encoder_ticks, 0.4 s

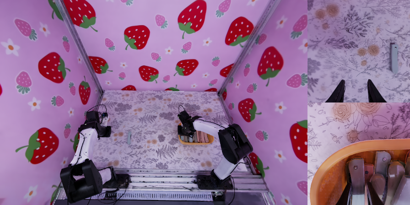R joints 28 101 59 -39 4 29, 307 -153 34, 23 4 -97, -3 -100 -5, 23. L joints 18 71 51 -50 7 17, 261 368 126, 36 -1 -93, -1 -100 1, 34. Camera -104 52 895, 63 1 -78, 1 -100 0
2366,3195,2721,1602,2094,2375,23,2255,2852,2624,1484,2128,2244,34

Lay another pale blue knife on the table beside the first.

2368,3200,2725,1580,2102,2375,0,2255,2852,2624,1484,2128,2244,34
